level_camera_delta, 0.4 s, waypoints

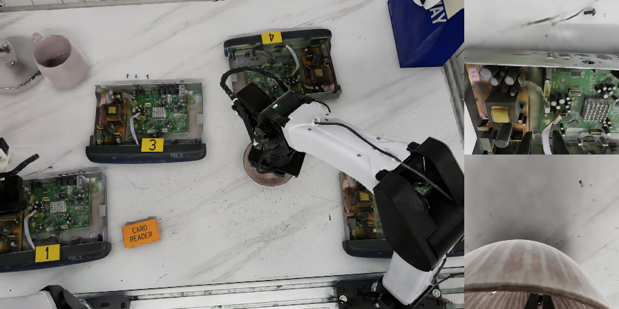R 87 793 236, 3 100 -5, 94 -4 -34, 4. L -432 769 150, 1 100 -1, 99 -1 17, 18. Camera 833, 0 95 32, 100 0 0

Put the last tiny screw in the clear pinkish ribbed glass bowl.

R497507509504500502496 L500500500500500500501
